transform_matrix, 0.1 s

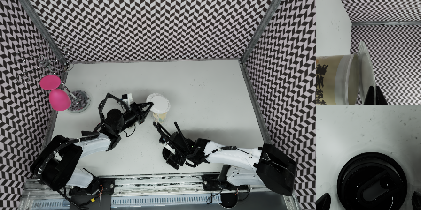R 135 -77 25, 20 33 -92, 85 -52 -1, 93. L 314 26 199, 59 -81 -2, 1 -2 100, 3. Camera -88 5 927, 48 -1 -88, -3 -100 0
right matrix: 0.480 0.855 0.196 0.135 0.787 -0.519 0.335 -0.077 0.388 -0.007 -0.922 0.025; gripper: 0.093
left matrix: 0.806 0.009 0.592 0.314 0.592 -0.020 -0.806 0.026 0.004 1.000 -0.021 0.199; gripper: 0.003

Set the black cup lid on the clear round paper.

right matrix: 0.484 0.853 0.198 0.137 0.783 -0.523 0.338 -0.074 0.392 -0.009 -0.920 0.024; gripper: 0.094
left matrix: 0.806 0.008 0.592 0.314 0.592 -0.019 -0.806 0.026 0.005 1.000 -0.019 0.199; gripper: 0.000
